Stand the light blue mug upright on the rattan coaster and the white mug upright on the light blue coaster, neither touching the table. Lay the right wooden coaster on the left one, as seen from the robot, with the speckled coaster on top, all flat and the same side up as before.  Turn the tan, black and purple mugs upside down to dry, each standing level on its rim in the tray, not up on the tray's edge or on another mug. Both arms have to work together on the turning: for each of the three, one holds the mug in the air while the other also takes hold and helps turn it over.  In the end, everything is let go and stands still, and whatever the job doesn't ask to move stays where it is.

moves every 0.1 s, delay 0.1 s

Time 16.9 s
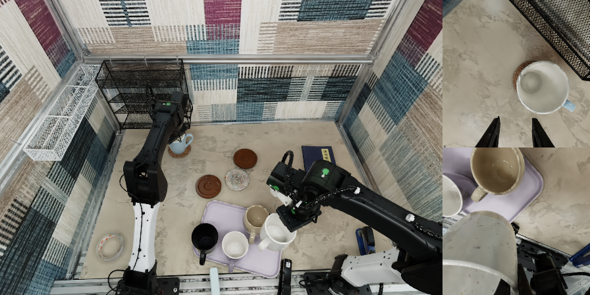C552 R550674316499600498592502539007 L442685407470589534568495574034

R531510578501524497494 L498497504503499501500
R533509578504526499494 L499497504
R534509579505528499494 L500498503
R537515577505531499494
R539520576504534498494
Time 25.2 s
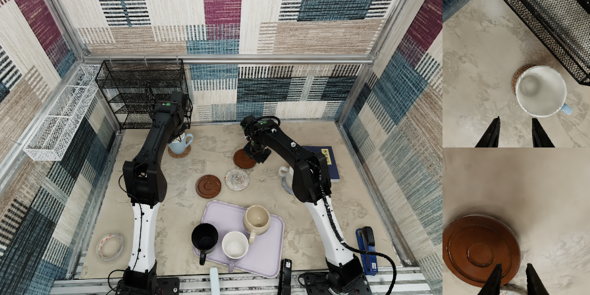C552 R533718399504598519579508440028 L442684408468588536567494574034

R499518500500500501500
R500515499499500500500
R501512498
R501511497
R501511497498500500495
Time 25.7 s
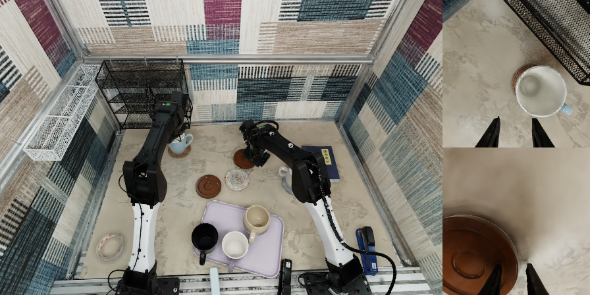C552 R533721399504598519579509440028 L442684408468588536567494574034

R501511497498500500495
R502511497498500500495
R502511496498500500495
R502511496498500500495
R503511495497500499495
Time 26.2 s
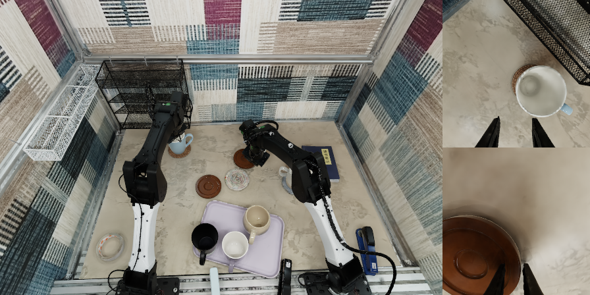C552 R532721400503598521579510440019 L442684408468588536567494574034

R503511494497500499495
R504511494497500499495
R504511494496500499495
R503511494496500499495
R503511494496500499495
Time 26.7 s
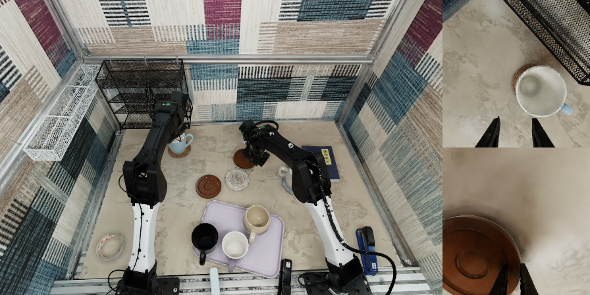C552 R532720400503598521579510440013 L442684408468588536567494574034

R503511495496500499495
R503511495496500499495
R503511495496500499508
R502510495497500499500
R502510495497500500500
